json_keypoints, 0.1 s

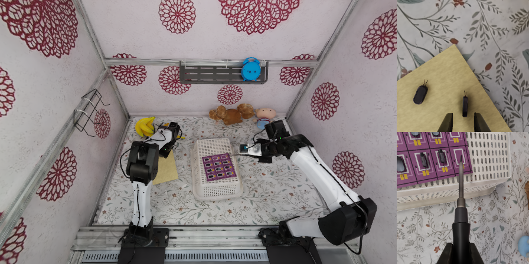R 306 -179 210, 37 33 -87, 92 -5 38, 15. L 420 288 34, 12 40 -91, 95 -31 -1, 22. Camera -126 81 886, 64 -1 -77, -1 -100 1
{"right": {"points": [261.3, -218.5, 314.2, 289.9, -178.4, 203.4, 322.4, -180.1, 216.8]}, "left": {"points": [405.4, 239.7, 142.5, 440.2, 281.4, 33.5, 400.4, 294.6, 33.9]}}

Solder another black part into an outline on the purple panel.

{"right": {"points": [261.1, -218.7, 314.3, 296.8, -178.8, 206.5, 315.3, -179.8, 214.1]}, "left": {"points": [407.1, 246.4, 132.0, 443.3, 287.0, 22.9, 403.5, 301.3, 23.3]}}
